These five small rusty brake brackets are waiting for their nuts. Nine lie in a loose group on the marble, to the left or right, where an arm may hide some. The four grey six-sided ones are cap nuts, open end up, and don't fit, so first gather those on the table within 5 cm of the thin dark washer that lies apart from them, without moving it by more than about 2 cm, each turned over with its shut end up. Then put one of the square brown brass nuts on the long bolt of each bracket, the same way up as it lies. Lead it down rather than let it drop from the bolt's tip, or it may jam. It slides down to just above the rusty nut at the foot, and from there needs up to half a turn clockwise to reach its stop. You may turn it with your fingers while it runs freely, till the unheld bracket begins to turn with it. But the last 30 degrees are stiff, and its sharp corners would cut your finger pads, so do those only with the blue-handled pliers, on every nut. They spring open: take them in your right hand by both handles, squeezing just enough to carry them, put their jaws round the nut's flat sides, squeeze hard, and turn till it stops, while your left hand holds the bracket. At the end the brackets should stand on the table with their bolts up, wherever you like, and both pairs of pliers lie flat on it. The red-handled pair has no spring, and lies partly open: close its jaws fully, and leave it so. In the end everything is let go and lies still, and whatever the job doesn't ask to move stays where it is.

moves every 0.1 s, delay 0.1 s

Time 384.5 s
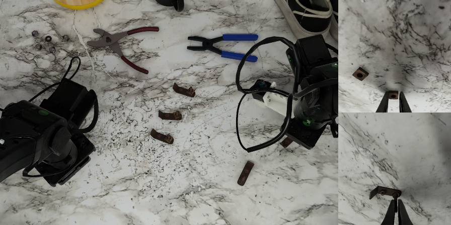C570 R566710318500600500557500582004 L454715301500600500572500569014

hold
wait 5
R500494500 L500500500500500500487
R500489500 L500500500500500500487
R498477499
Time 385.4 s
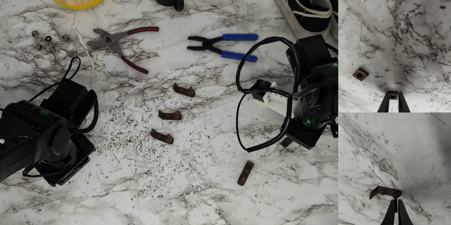C570 R566710318500600500557500582004 L454715301500600500572500569012

R496465499500502500496
R480459500503507500496 L500496500
R464460499504512501496 L500492500
R442472490503519500496 L500482500
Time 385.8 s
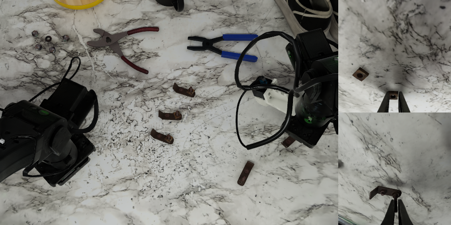C570 R562702316500600499559501581004 L454715301500600499572501569012

R430482486501527500496 L501472500
R422488485501533500496 L500464502501495499490
R420493487501538500496 L498462501502490499490
R420494488501540501496 L492469497500476499490
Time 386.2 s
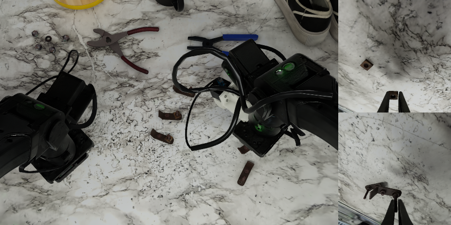C570 R537699310501600499573500569004 L455707302500600500570500572012

R419493488502541501496 L487476494499464500490
R419493488502541501496 L484483493499454500490
R420494488501540501496 L485485494500450499490
R435502490501535501496 L489487497501457499490
